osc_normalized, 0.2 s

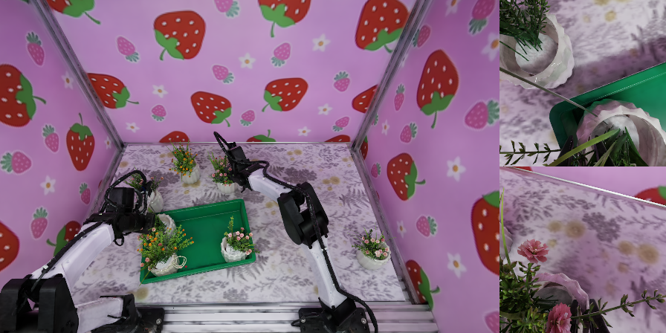R 525 4 82, 67 24 -70, 33 -94 0, 11. L 293 294 90, 48 -9 -87, -17 -99 0, 21. Camera -122 -57 887, 64 0 -77, 0 -100 0

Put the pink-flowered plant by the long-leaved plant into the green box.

[0.003, 0.009, 0.002, 0.001, 0.015, 0.007, 1.00, 0.000, -0.001, 0.003, 0.000, 0.000, 0.000, 0.54]
